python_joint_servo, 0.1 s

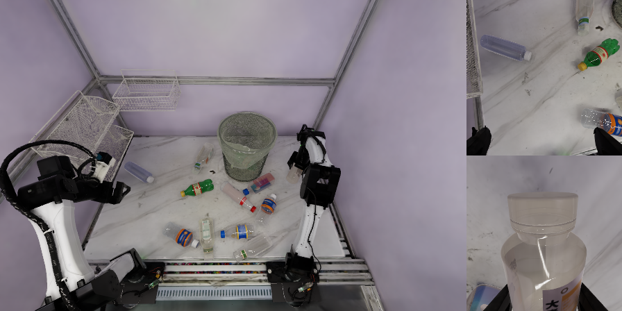R joints -14 129 117 -75 0 20, 437 -397 84, 3 -1 -100, -55 -83 -1, 56. L joints 28 62 85 -84 24 36, 215 344 294, 57 -14 -81, -24 -97 0, 93. Camera -122 -56 880, 63 -2 -77, -1 -100 2
right.servo_j([-0.240, 2.250, 2.040, -1.311, -0.001, 0.352])
right.gripper.move(0.056)
left.servo_j([0.497, 1.078, 1.480, -1.467, 0.417, 0.626])
left.gripper.move(0.093)

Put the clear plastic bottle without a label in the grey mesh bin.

right.servo_j([-0.221, 2.121, 2.220, -1.413, 0.000, 0.285])
right.gripper.move(0.051)
